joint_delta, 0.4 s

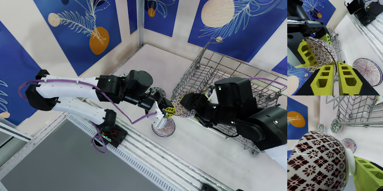R joints 57 73 75 -49 -7 60, 173 0 271, 26 64 -72, 11 -77 -63, 62. L joints -59 43 43 -25 7 63, 133 43 258, 35 -82 -45, -63 15 -76, 5. Camera -129 6 708, 49 31 -82, 54 -84 0

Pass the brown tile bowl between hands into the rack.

R502500502510498504480 L497502503510503502519
